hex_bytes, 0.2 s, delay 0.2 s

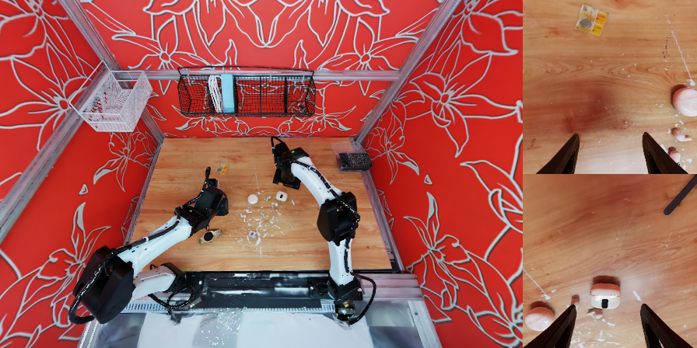R 119 766 404, 4 99 11, 95 0 -30, 67. L -181 775 320, 8 79 61, 100 -7 -4, 67. Camera 850, 1 86 51, 100 -1 0

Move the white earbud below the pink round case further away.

8FA81A71C8439257A262B79092579C8296E57F07FB
